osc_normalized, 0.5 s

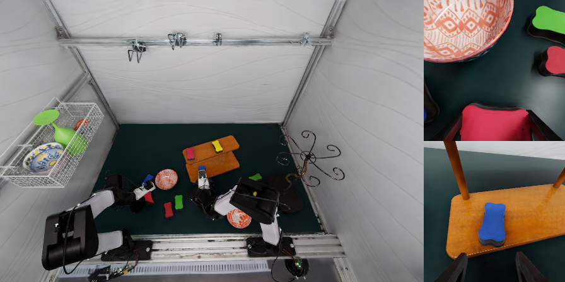R 298 -12 42, 90 11 -41, 13 -99 2, 53. L 218 258 26, 31 -54 -78, -87 -49 -1, 66. Camera -131 -45 879, 64 -2 -76, -2 -100 1

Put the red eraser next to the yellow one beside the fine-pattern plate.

[0.000, 0.005, 0.004, 0.002, 0.000, -0.003, -0.20, 0.011, 0.006, 0.001, 0.010, -0.010, 0.009, -0.17]
